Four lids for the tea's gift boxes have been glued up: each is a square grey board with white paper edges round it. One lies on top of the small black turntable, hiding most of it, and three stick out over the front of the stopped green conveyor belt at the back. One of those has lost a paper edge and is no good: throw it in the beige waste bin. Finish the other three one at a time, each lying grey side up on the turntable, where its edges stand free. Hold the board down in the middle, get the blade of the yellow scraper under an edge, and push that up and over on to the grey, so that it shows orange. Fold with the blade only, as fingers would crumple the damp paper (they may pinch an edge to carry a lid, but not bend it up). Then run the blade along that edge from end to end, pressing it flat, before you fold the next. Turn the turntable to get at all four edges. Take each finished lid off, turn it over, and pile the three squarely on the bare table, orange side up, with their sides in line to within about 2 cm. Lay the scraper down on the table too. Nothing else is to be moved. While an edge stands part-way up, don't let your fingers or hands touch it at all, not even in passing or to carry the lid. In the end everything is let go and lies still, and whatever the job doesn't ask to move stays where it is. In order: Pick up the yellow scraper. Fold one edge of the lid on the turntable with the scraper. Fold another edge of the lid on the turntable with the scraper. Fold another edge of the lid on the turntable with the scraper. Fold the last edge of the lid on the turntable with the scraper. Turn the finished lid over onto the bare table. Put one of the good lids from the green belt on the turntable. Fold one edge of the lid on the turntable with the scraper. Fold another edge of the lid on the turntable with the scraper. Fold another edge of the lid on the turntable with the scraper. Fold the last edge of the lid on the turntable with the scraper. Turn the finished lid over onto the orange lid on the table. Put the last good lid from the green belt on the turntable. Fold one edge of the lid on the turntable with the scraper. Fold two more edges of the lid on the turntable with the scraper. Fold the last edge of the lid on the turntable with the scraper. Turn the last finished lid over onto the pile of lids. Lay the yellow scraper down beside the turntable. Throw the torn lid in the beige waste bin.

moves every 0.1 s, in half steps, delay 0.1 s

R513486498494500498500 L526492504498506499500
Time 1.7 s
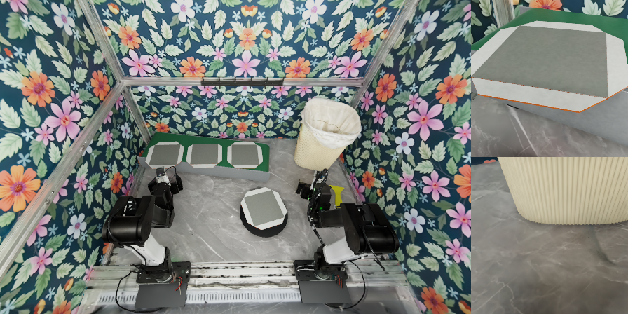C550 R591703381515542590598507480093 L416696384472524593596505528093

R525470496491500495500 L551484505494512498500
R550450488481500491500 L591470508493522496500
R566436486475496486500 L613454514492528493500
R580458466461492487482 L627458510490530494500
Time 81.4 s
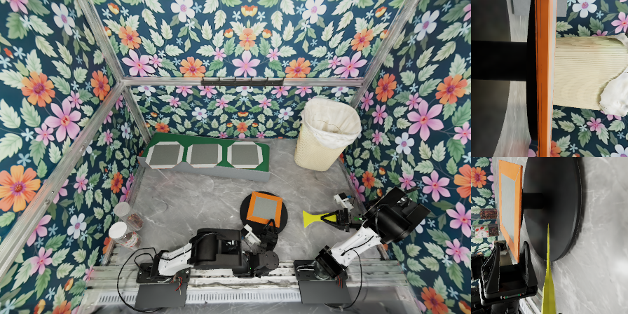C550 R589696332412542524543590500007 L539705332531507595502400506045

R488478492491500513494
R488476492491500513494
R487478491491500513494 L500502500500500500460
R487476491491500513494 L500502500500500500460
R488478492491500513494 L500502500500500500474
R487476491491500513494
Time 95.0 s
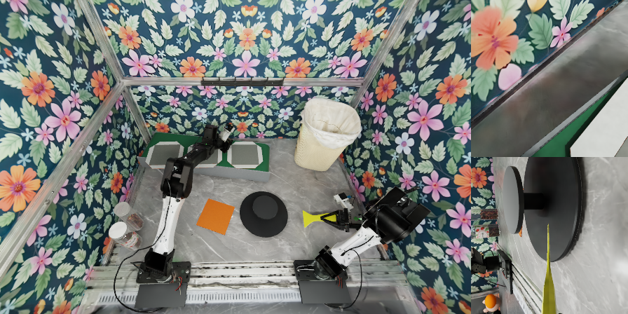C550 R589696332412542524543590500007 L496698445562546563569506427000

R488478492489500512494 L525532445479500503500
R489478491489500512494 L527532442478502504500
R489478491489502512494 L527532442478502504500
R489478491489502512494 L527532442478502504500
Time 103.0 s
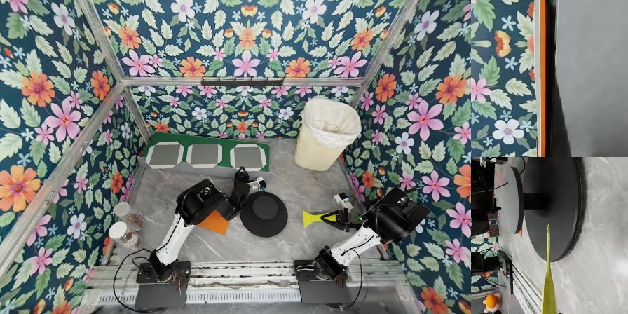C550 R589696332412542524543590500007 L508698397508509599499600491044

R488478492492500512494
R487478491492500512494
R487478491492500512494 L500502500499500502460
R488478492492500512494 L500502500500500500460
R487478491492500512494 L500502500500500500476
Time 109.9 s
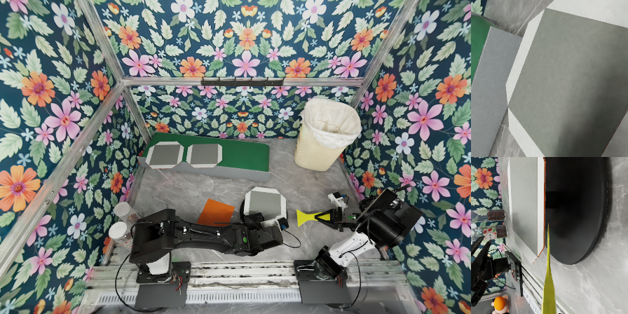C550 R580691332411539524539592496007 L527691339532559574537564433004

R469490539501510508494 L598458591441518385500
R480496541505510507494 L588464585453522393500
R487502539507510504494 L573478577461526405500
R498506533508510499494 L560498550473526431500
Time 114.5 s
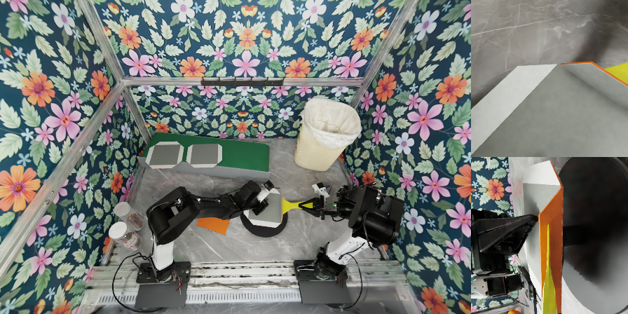C550 R568694346410535524535593494007 L536703358568560542552501415000

R488512538504502495494 L484526491494500510500
R491510535505502494494 L485526490495500509500
R495504524505502494494 L487526491493500508500
R497500516505502497494 L488526489493500508500
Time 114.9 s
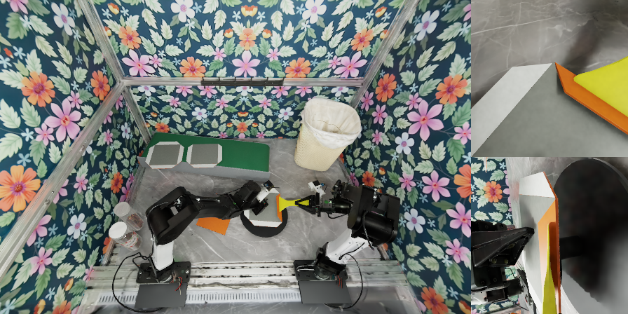C550 R565696349410536523536593493007 L536703358568560542552501415000

R504494522505504494494 L488524489493500508500
R506490532505504491494 L488526489493500508500
R509484556510506482494 L488526489493500508500
R513480576514506475494 L488526489493500508500
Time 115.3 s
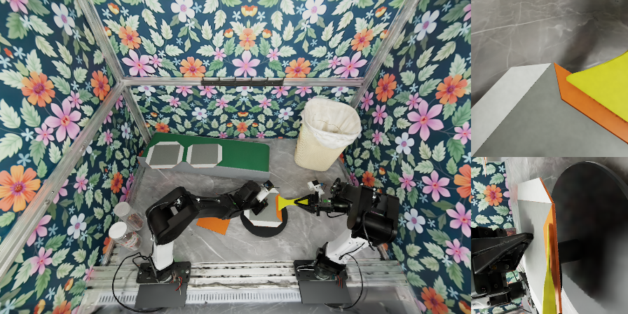C550 R565696351410537524535593490007 L536703358568560542552501415000

R512480569518504473494 L495504496499500502500
R511484555517502475494 L503484500504500493500
R506494524513502482494 L513456506509500484500
R505498504512500486494 L524430513515500473500
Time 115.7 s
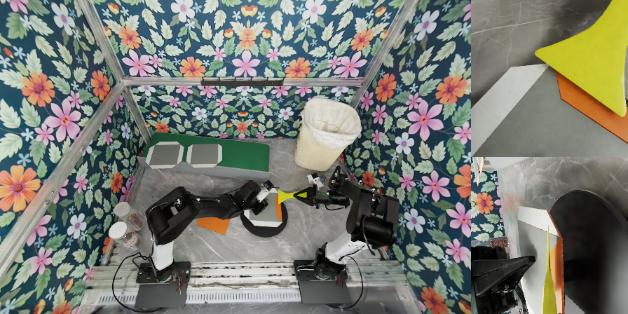C550 R565694357413543525542590493007 L536703358568560542553501415000

R506498502512500489494 L537402519520500465500
R505500504511500491494 L546376524527500457500
R506500508511500491494 L553356531531500450500
R508498509512500489494 L559338533536500444500
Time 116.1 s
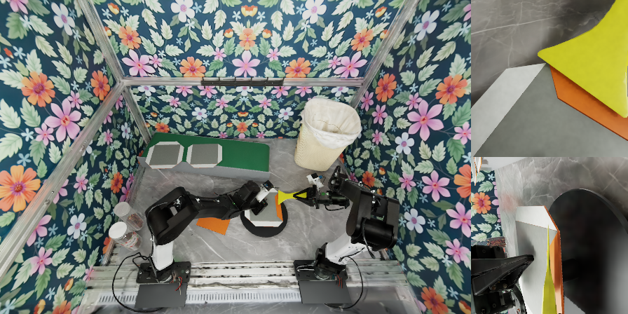C550 R565694357414543526543590493007 L535703358568560543553501415000

R508498509512500489494 L550342522535500445500
R508498509512500489494 L536352510531500450500
R506498508511500491494 L515368492527500457500
R505500507505500494494 L502374480526500459500
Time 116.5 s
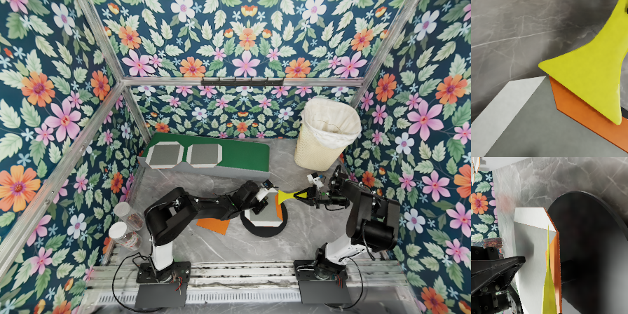C550 R565693357415545527546589496007 L534700358570556544553501415000

R502502504 L500382479523500462500
L505390483523500462500
L517406499522500466500
L522424511518500470500
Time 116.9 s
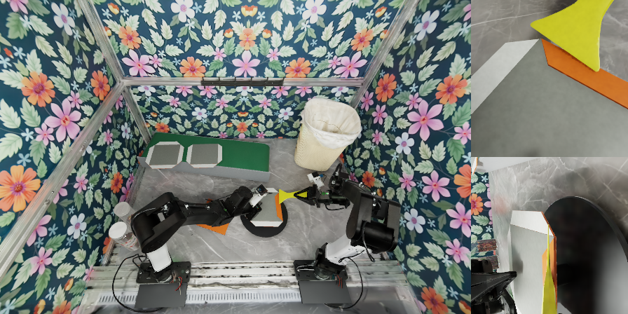C550 R566694358416546528548588498007 L527702351569558543553500415000

L533428523519500472500
L536434529518500473500
L533446521514500478500
L525460514510500485500
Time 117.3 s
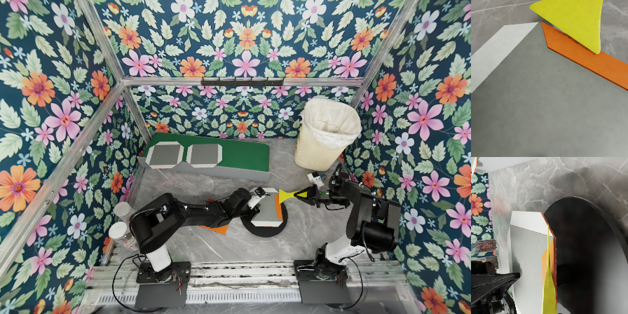C550 R566694358416546528548588497007 L527703351568559542553500415000

L515480508505500494500
L504502501499500502500
L498514499498500506500
L494526495495500509500
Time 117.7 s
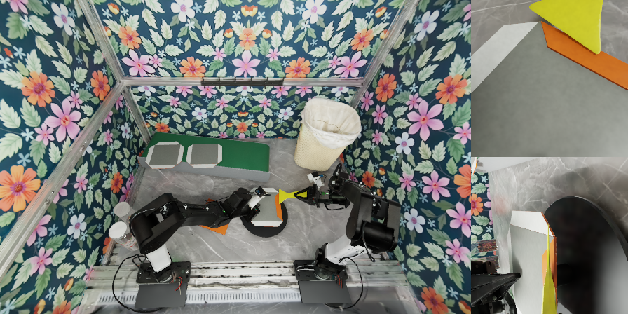C550 R566694358416546528548588497007 L527703351568560542553500415000

L494526495495500509500
L494524495495500509500
L494524495496500507500
L494524495496500507500
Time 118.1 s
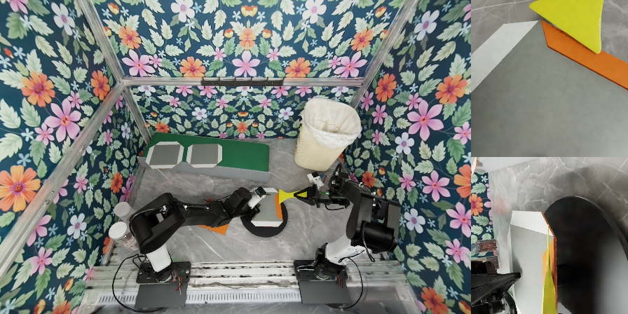C550 R566694358416546528548588497007 L527703351568561542553500415000

L494524495496500507500
L494524495496500507500
L494524495496500507500
L494524495496500507500
L494524495496500507500
L494524495496500507500
L494524495496500507500
L494524495496500507500
L494524495496500507500
R496506502500488500494 L494524495496500507500
R492514501500478500494 L494524495496500507500
R491518495494476500494 L494524495496500507500
R492516482489478501494 L494524495496500507500
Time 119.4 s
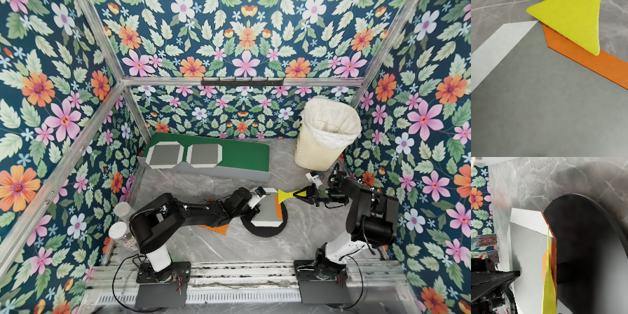C550 R565695359413545521546589498007 L527703351568561542552500415000

R495514461487484497494 L494524495496500507500
R498512445484490497494 L494524495496500507500
R498512432488492495494 L494524495496500507500
R499512422492494493494 L494524495496500507500
